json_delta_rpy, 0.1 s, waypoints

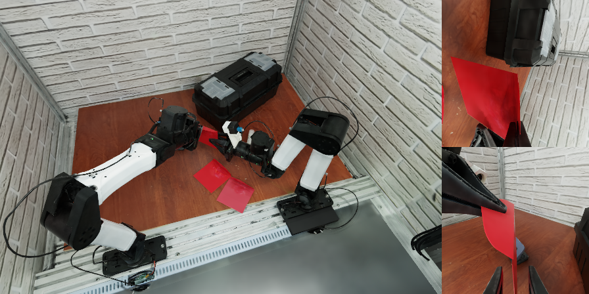R 278 -45 169, 71 71 1, 71 -71 0, 24. L 294 4 226, 61 -61 -52, 37 -36 86, 1. Camera -274 96 877, 57 -17 -80, -29 -96 0

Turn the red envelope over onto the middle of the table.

{"right": {"position": {"x": -0.1, "y": 1.0, "z": -6.8}, "rotation": {"roll": -1.1, "pitch": 0.8, "yaw": 0.2}, "grip": 0.17}, "left": {"position": {"x": -0.3, "y": 0.6, "z": -0.7}, "rotation": {"roll": -0.1, "pitch": -0.4, "yaw": -0.4}, "grip": 0.00}}
